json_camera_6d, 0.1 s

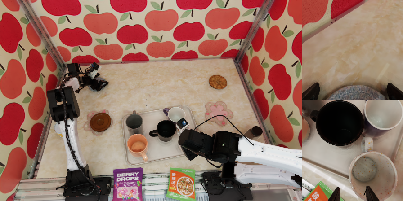R 149 179 773, -23 10 97, 83 -50 25, 36. L -300 -132 1136, 63 -19 75, 68 60 -42, 92. Camera 890, -2 -54 -84
{"right": {"position": [0.149, 0.179, 0.773], "rotation": [-0.508, -0.860, -0.037, 0.829, -0.500, 0.250], "gripper": 0.036}, "left": {"position": [-0.300, -0.132, 1.136], "rotation": [0.369, -0.780, -0.506, 0.683, 0.597, -0.422], "gripper": 0.092}}

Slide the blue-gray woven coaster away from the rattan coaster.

{"right": {"position": [0.149, 0.179, 0.773], "rotation": [-0.508, -0.861, -0.035, 0.830, -0.500, 0.249], "gripper": 0.036}, "left": {"position": [-0.336, -0.110, 1.141], "rotation": [0.387, -0.820, -0.421, 0.724, 0.553, -0.412], "gripper": 0.092}}
